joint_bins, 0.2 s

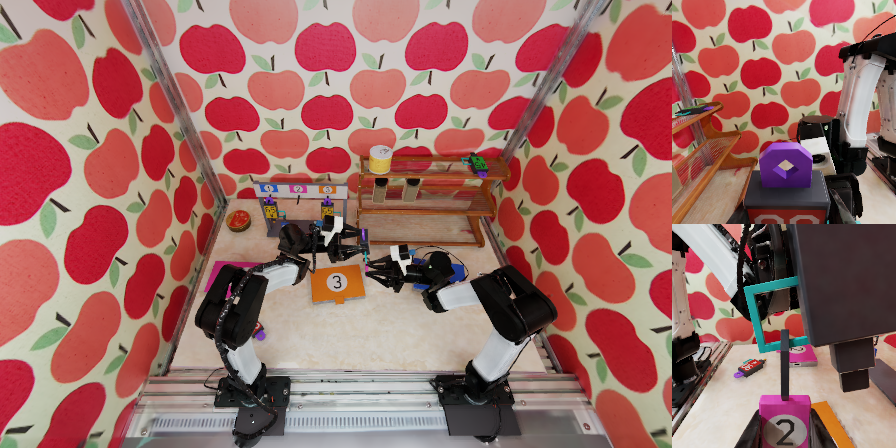R joints 23 101 31 78 -62 10, 276 -24 198, 8 99 7, 100 -8 -4, 29. L joints -23 100 52 72 68 -14, 306 3 299, -5 -99 16, -99 3 -15, 44. Camera -131 77 889, 64 0 -77, -1 -100 0

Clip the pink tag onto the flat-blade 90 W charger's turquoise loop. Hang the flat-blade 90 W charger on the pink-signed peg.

128 128 128 128 128 128 0 128 128 128 128 128 128 0
